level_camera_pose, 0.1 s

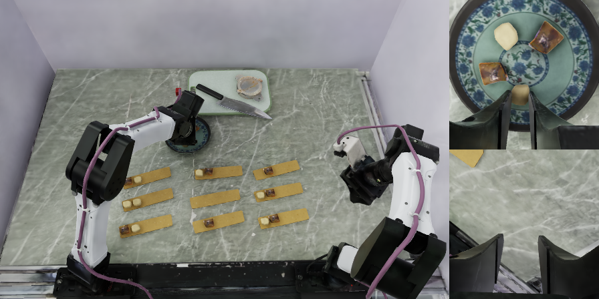R 366 826 377, -30 92 24, 65 1 76, 40. L -101 931 597, -1 85 53, 100 1 0, 21. Camera 955, 2 85 52, 100 -3 0
R592707344470592524565501576040 L475733399499585553600501500021

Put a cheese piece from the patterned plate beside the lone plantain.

L475732399499585553600501500018
